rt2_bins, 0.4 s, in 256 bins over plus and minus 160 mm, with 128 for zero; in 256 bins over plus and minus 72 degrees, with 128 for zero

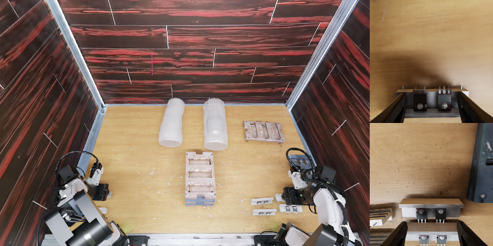R 167 -386 50, 27 1 -96, 0 -100 -1, 62. L 202 435 24, 33 -2 -94, -6 -100 0, 61. Camera -111 57 890, 63 0 -78, 0 -100 -1

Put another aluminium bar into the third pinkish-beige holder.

0 129 129 118 128 128 128 79 128 128 128 128 128 128 77
